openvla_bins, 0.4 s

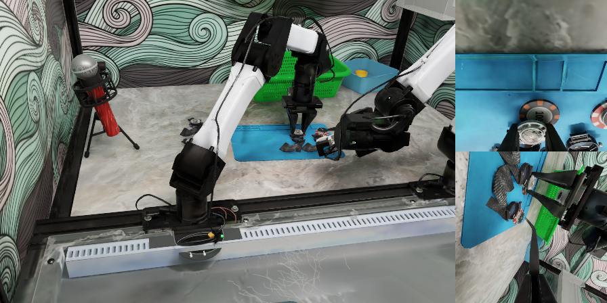R 297 -58 1016, -17 -17 97, -34 -92 -22, 8. L 199 -64 1161, -4 88 48, 100 -1 10, 27. Camera 557, 2 -86 -51

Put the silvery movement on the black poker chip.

128 128 128 128 128 128 0 128 128 128 129 128 128 65
